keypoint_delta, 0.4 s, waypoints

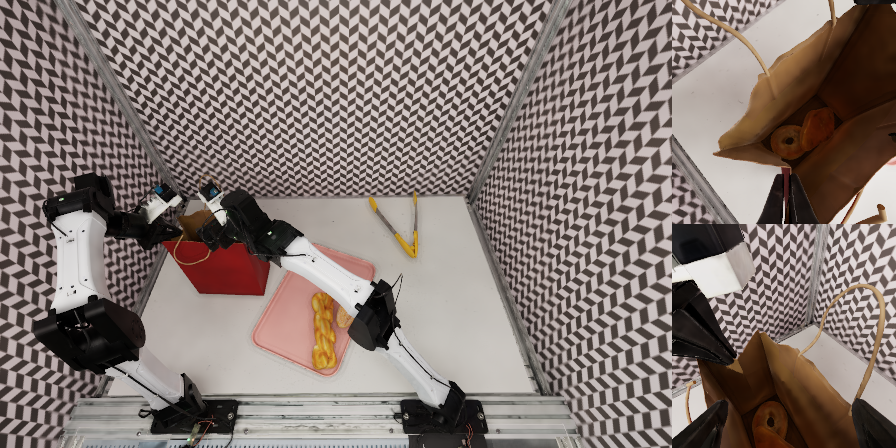R -315 582 492, -77 34 54, 57 0 82, 92. L -419 609 475, 42 78 46, 73 0 -68, 2. Camera 878, -1 78 63, 100 2 0

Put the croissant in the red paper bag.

R509473495493486499498486506 L500500500497500504503500497
